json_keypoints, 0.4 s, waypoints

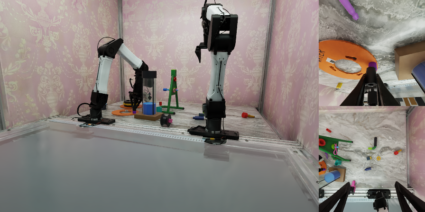R 258 -246 328, 42 0 -91, -1 -100 -1, 94. L 231 194 50, -22 12 -97, -46 -89 -1, 22. Camera -796 -343 273, 92 33 -19, 34 -94 0
{"right": {"points": [207.7, -247.0, 437.3, 258.5, -189.7, 328.8, 257.7, -303.3, 327.9]}, "left": {"points": [257.4, 179.3, 166.2, 221.7, 174.8, 49.8, 241.1, 212.5, 50.1]}}

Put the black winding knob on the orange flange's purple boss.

{"right": {"points": [207.7, -247.1, 437.1, 258.4, -189.8, 328.6, 257.6, -303.4, 327.7]}, "left": {"points": [253.7, 178.1, 168.5, 223.9, 183.3, 51.9, 233.1, 201.1, 52.1]}}
